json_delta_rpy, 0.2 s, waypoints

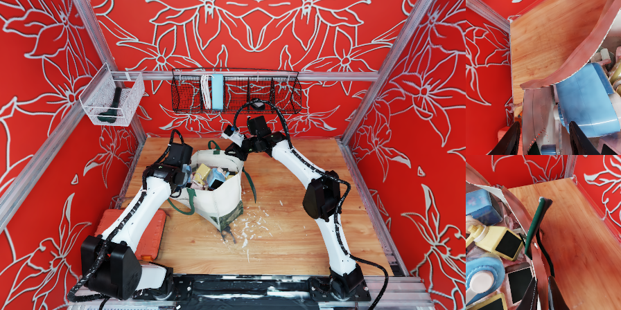R 474 88 199, 22 80 -56, 96 -27 -1, 10. L 347 297 213, 59 34 -73, -11 -86 -49, 50. Camera -135 67 880, 65 0 -76, 0 -100 0

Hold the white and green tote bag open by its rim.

{"right": {"position": {"x": -2.0, "y": -5.0, "z": -1.6}, "rotation": {"roll": -0.8, "pitch": 0.7, "yaw": 1.0}, "grip": 0.00}, "left": {"position": {"x": -2.6, "y": -1.4, "z": 8.4}, "rotation": {"roll": 0.3, "pitch": 0.1, "yaw": -0.3}, "grip": 0.55}}
